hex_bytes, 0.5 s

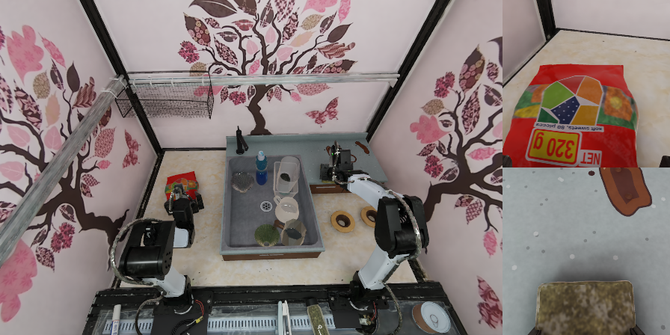R 344 760 615, 6 70 71, 100 0 -9, 54. L -301 799 505, -30 32 90, 95 4 30, 95. Camera 885, -1 77 64, 100 1 0

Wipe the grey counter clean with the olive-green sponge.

CFF8EAB978117DE7F5A03800800800800800800011
